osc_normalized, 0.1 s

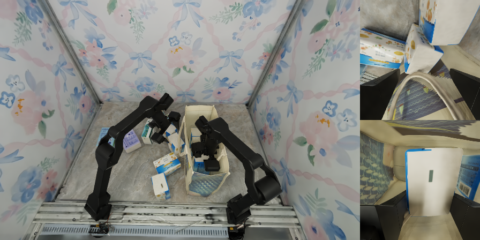R 215 -182 151, -10 2 -99, 99 6 -10, 52. L 340 -7 173, -7 -42 -90, 83 -52 18, 86. Camera -126 -51 867, 63 1 -77, 3 -100 1

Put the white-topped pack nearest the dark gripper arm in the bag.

[-0.005, 0.000, -0.013, 0.001, 0.007, -0.001, 0.74, 0.002, -0.003, -0.005, 0.006, 0.006, -0.003, -1.00]
